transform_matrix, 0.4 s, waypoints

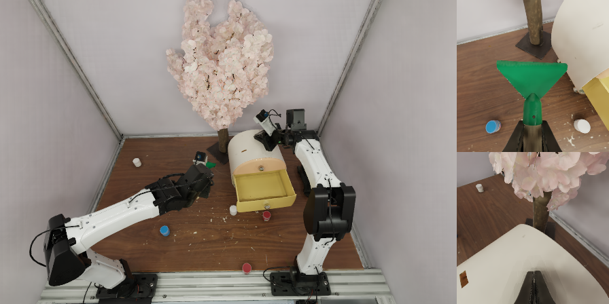R 481 -181 265, 54 67 -51, 79 -62 3, 0. L 307 37 230, 76 -12 -64, -23 -97 -9, 18. Camera -121 -76 890, 64 2 -77, -1 -100 -3
right matrix: 0.298 0.787 0.540 0.481 0.416 -0.616 0.669 -0.181 0.859 0.025 -0.511 0.265; gripper: 0.000
left matrix: 0.610 -0.234 0.757 0.307 -0.217 -0.968 -0.124 0.037 0.762 -0.089 -0.641 0.230; gripper: 0.018

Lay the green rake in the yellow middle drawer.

right matrix: 0.340 0.782 0.522 0.479 0.421 -0.623 0.660 -0.182 0.841 -0.005 -0.541 0.252
left matrix: 0.520 -0.468 0.714 0.274 -0.358 -0.879 -0.315 -0.012 0.775 -0.092 -0.625 0.274; gripper: 0.013
